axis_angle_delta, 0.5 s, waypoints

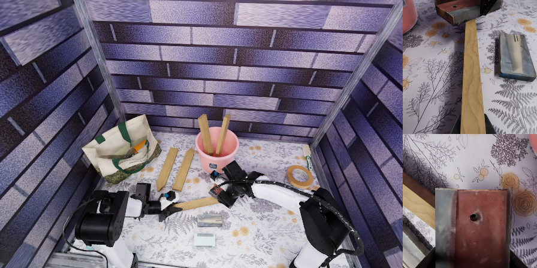R 300 -60 65, 26 30 -92, 77 -64 1, 62. L 261 145 28, 19 -88 -43, -98 -21 0, 18. Camera -115 51 885, 70 -1 -71, -1 -100 1

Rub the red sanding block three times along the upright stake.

right position: -1.0 2.1 -0.1; rotation: 0.49 0.26 -0.83 3.0; gripper: 4.3
left position: -0.2 0.1 -0.5; rotation: 0.60 0.79 0.14 1.2; gripper: 0.0
